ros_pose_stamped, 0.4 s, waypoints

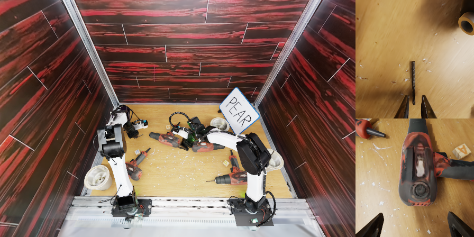R 349 44 80, 22 60 -77, 94 -33 0, 83. L 424 355 26, 9 -14 -99, -87 -50 0, 14. Camera -134 62 897, 63 0 -78, 0 -100 -1
right_pose: {position: {x: 0.3487, y: 0.0440, z: 0.0796}, orientation: {x: -0.768, y: -0.543, z: -0.278, w: 0.195}}
right_gripper: {position: 0.0835}
left_pose: {position: {x: 0.4245, y: 0.3545, z: 0.0257}, orientation: {x: 0.863, y: -0.498, z: 0.074, w: 0.041}}
left_gripper: {position: 0.0142}

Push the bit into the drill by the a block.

right_pose: {position: {x: 0.3631, y: 0.0738, z: 0.0439}, orientation: {x: -0.770, y: -0.539, z: -0.282, w: 0.194}}
right_gripper: {position: 0.0838}
left_pose: {position: {x: 0.4277, y: 0.3542, z: 0.0198}, orientation: {x: 0.863, y: -0.498, z: 0.075, w: 0.042}}
